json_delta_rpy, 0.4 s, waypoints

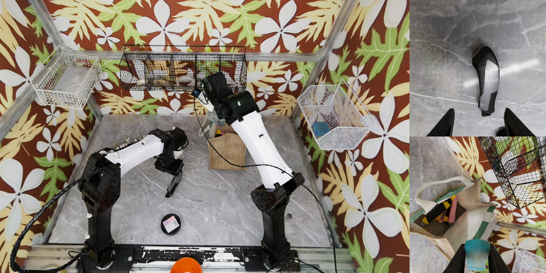R 425 -119 366, 73 -8 -68, 55 -53 65, 24. L 323 94 75, 1 1 -100, -37 -93 -1, 56. Camera -120 -56 886, 63 0 -78, 1 -100 0

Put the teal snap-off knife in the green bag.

{"right": {"position": {"x": 23.1, "y": 0.8, "z": 17.2}, "rotation": {"roll": 7.4, "pitch": -4.5, "yaw": -1.1}, "grip": 0.00}, "left": {"position": {"x": -0.5, "y": -7.9, "z": -2.3}, "rotation": {"roll": 0.1, "pitch": 1.4, "yaw": 3.6}}}
